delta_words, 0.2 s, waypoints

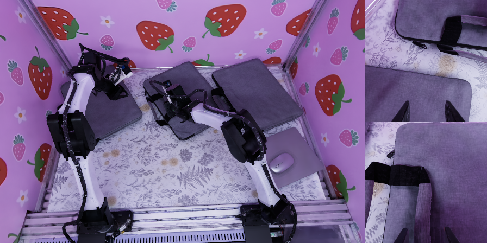R -69 849 578, -37 69 63, 86 0 51, 38. L -276 779 595, 41 85 33, 63 0 -78, 39. Camera 910, -1 87 49, 100 2 0

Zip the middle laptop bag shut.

R right 5 up 57 near 8 tipnear 3 tipleft 2 open 1 L right 5 down 11 away 3 tipnear 1 close 1
